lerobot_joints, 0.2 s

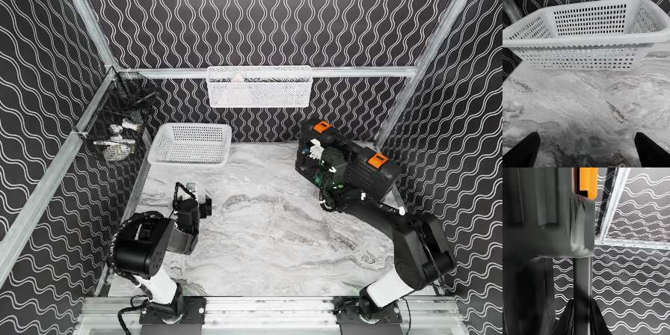R joints 24 92 59 31 60 -91, 447 -263 301, 82 -57 -3, 6 3 100, 16. L joints -12 95 19 54 -18 -1, 379 286 78, 92 14 -38, 11 -99 -11, 93. Camera -127 54 904, 62 0 -78, 0 -100 -1
{"right_j1.pos": 24.5, "right_j2.pos": 91.8, "right_j3.pos": 58.9, "right_j4.pos": 30.6, "right_j5.pos": 59.6, "right_j6.pos": -91.1, "right_grip.pos": 17, "left_j1.pos": -11.7, "left_j2.pos": 95.2, "left_j3.pos": 19.2, "left_j4.pos": 53.6, "left_j5.pos": -17.7, "left_j6.pos": -0.6, "left_grip.pos": 100}

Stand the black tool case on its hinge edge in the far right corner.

{"right_j1.pos": 19.5, "right_j2.pos": 96.2, "right_j3.pos": 64.1, "right_j4.pos": 33.7, "right_j5.pos": 63.8, "right_j6.pos": -90.8, "right_grip.pos": 0, "left_j1.pos": -11.7, "left_j2.pos": 95.2, "left_j3.pos": 19.2, "left_j4.pos": 53.6, "left_j5.pos": -17.7, "left_j6.pos": -0.6, "left_grip.pos": 100}
